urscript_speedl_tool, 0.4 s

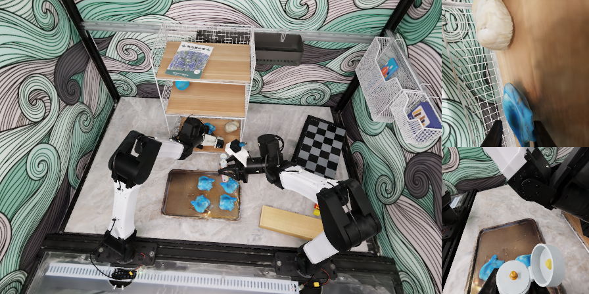R 11 733 405, -94 33 10, 17 20 96, 27. L -62 849 662, 34 53 78, -23 85 -48, 30. Camera 894, 1 83 56, 100 -1 0

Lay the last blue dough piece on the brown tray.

speedl(in_tool([0.000, 0.000, 0.000, 0.00, 0.00, 0.00]), a=5) # right
rq_move(255) # right
speedl(in_tool([0.001, 0.013, 0.005, -0.01, 0.02, -0.01]), a=5) # left
rq_move(222) # left
